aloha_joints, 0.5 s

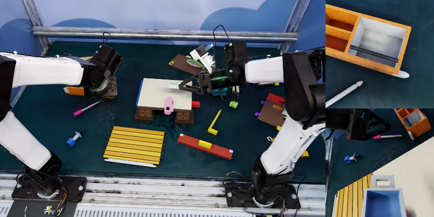R joints 13 90 49 -7 -66 -13, 295 -81 155, 6 95 -31, 82 -22 -53, 33. L joints -29 83 48 -24 -27 -33, 329 205 91, 61 18 -77, 21 -98 -6, 54. Camera -296 -34 686, 67 3 -74, 4 -100 0
[-0.514, 1.453, 0.842, -0.414, -0.476, -0.576, 0.56, 0.223, 1.565, 0.859, -0.124, -1.154, -0.221, 0.34]

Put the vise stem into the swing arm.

[-0.360, 1.363, 0.879, -0.833, -0.295, -0.209, 0.56, 0.222, 1.506, 0.745, -0.017, -1.180, -0.429, 0.00]
